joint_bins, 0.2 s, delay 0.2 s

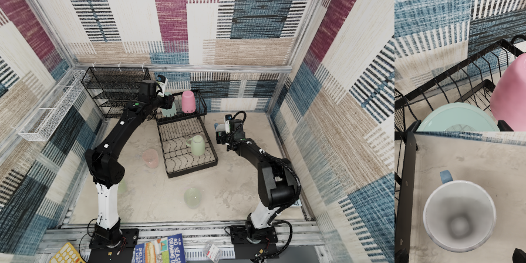R joints 10 96 62 -4 1 0, 468 -231 127, 76 12 -64, 15 -99 0, 93. L joints -21 123 130 -34 0 0, 576 80 306, 82 -32 -47, -36 -93 1, 63. Camera -116 -62 882, 63 -1 -78, -3 -100 -1

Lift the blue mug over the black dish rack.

128 142 137 133 128 127 255 127 128 128 127 127 128 61
